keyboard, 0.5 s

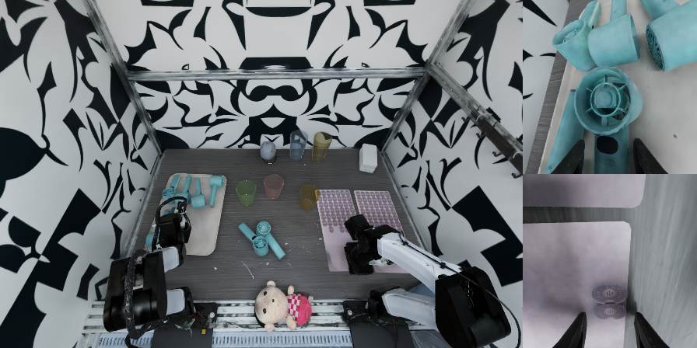R 326 868 270, 0 100 0, 2 0 -100, 41. L -333 847 423, -31 61 73, 91 41 5, 44. Camera 887, 0 78 62, 100 0 0

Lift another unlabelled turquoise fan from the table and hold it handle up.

L> d17 r34 s30 k2 e3
